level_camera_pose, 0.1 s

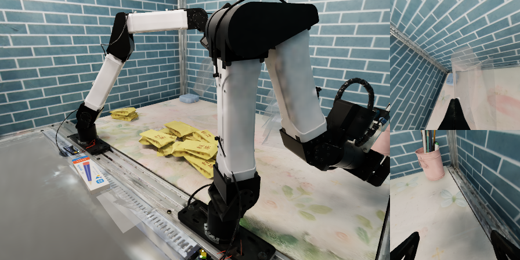R 412 281 490, 80 37 48, 48 10 -87, 92. L 89 54 967, 18 26 95, 75 59 -30, 1. Camera 377, 0 39 92, 100 0 0
R603570372580537548548510413092 L522513492518526595575559470001

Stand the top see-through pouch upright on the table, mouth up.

R603570372580537548548509413092 L512509497511529595583551475000
